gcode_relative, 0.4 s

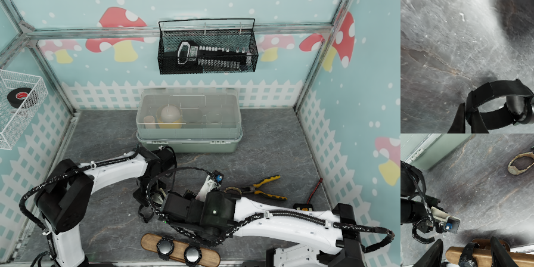R 151 -55 217, 57 15 -81, -35 -85 -40, 56. L 228 106 43, -15 8 -99, -77 61 17, 7. Camera -120 -71 886, 62 -1 -78, -1 -100 0

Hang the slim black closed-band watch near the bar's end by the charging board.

T1 G91 G1 X-4.3 Y36.2 Z-20.4 A3.7 B-8.0 C-1.2 S56.9
T2 G91 G1 X-0.6 Y-13.0 Z1.5 A-6.4 B5.3 C13.2 S1.4
